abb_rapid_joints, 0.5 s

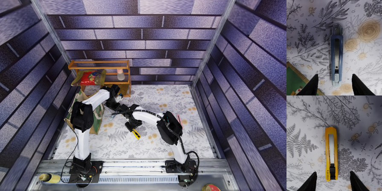R joints 53 116 92 -63 0 12, 240 9 61, 3 3 -100, 65 -76 -1, 56. L joints -19 122 101 -66 -1 13, 403 176 62, 6 2 -100, -53 -85 -4, 55. Camera -136 -59 880, 64 0 -76, -1 -100 0
T_ROB_R: MoveAbsJ [52.8,116.4,91.7,-63.2,0.1,11.8], vmax, fine, tool0;
T_ROB_R: g_MoveTo 56.0;
T_ROB_L: MoveAbsJ [-18.9,122.3,101.1,-66.4,-1.3,12.7], vmax, fine, tool0;
T_ROB_L: g_MoveTo 55.4;

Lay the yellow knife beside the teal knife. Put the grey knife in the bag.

T_ROB_R: MoveAbsJ [53.4,122.3,90.2,-58.3,-0.1,11.9], vmax, fine, tool0;
T_ROB_R: g_MoveTo 56.3;
T_ROB_L: MoveAbsJ [-19.0,126.2,97.2,-61.0,-1.3,13.2], vmax, fine, tool0;
T_ROB_L: g_MoveTo 55.7;
